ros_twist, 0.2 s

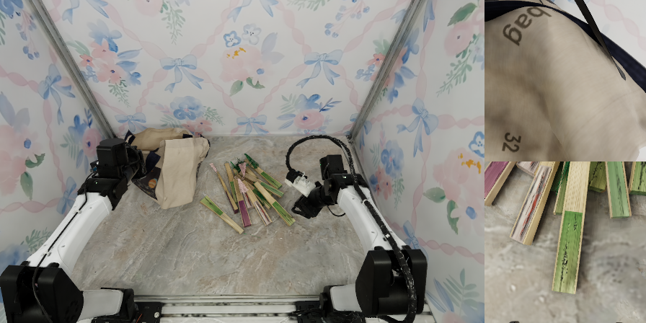R 299 -237 142, 28 38 -88, 76 -65 -4, 55. L 425 298 260, 89 7 -46, 45 10 89, 7. Camera -120 -40 889, 63 0 -78, -1 -100 0

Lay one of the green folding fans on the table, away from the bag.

right_twist: {linear: {x: 0.006, y: 0.059, z: -0.008}, angular: {x: -0.21, y: 0.22, z: 0.03}}
right_gripper: {position: 0.056}
left_twist: {linear: {x: 0.000, y: 0.033, z: -0.084}, angular: {x: -0.39, y: -0.08, z: 0.15}}
left_gripper: {position: 0.000}
